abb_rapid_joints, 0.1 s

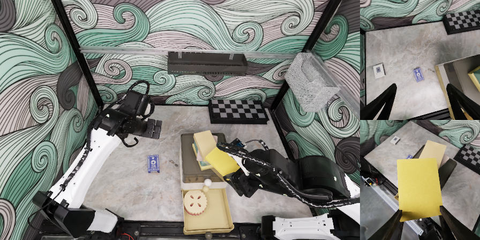R joints 72 63 93 -85 20 26, 117 -116 336, 50 41 -76, 65 -76 1, 60. L joints -25 80 95 -70 -6 -12, 311 181 305, 58 -16 -80, -20 -98 4, 92. Camera -144 60 877, 66 -1 -75, 2 -100 2
T_ROB_R: MoveAbsJ [72.4,63.0,92.9,-85.0,20.3,25.5], vmax, fine, tool0;
T_ROB_R: g_MoveTo 59.9;
T_ROB_L: MoveAbsJ [-24.6,79.8,95.2,-69.5,-5.7,-12.0], vmax, fine, tool0;
T_ROB_L: g_MoveTo 91.5;

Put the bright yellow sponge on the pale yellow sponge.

T_ROB_R: MoveAbsJ [65.7,68.1,98.0,-82.6,16.2,20.1], vmax, fine, tool0;
T_ROB_R: g_MoveTo 53.6;
T_ROB_L: g_MoveTo 92.4;
